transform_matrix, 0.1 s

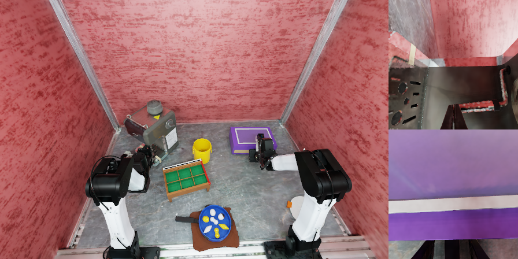R 453 -285 32, 71 -5 -70, -7 -100 0, 35. L 471 306 108, 99 8 -15, 15 -8 98, 0. Camera -99 62 803, 70 -1 -71, -4 -100 -2
right matrix: 0.700 -0.069 0.711 0.453 -0.047 -0.998 -0.051 -0.285 0.712 0.002 -0.702 0.032; gripper: 0.035
left matrix: -0.071 0.155 0.985 0.471 0.993 -0.079 0.084 0.306 0.091 0.985 -0.148 0.108; gripper: 0.000

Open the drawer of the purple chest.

right gripper: 0.036
left matrix: -0.064 0.135 0.989 0.457 0.994 -0.075 0.075 0.305 0.084 0.988 -0.129 0.118
